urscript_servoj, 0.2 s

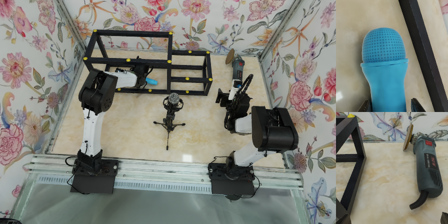R joints -3 91 17 57 -1 0, 382 -320 100, 96 -3 -29, -3 -100 0, 93. L joints -23 129 82 -8 -33 -90, 519 189 26, 67 32 -67, 75 -32 58, 43. Camera -155 -19 848, 48 1 -88, 3 -100 1
servoj([-0.0527, 1.5886, 0.2965, 1.0010, -0.0221, 0.0086]) # right
rq_move(0) # right
servoj([-0.4013, 2.2436, 1.4391, -0.1420, -0.5785, -1.5640]) # left
rq_move(138) # left

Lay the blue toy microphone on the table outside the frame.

servoj([-0.4013, 2.2414, 1.4401, -0.1512, -0.5832, -1.5696]) # left
rq_move(163) # left
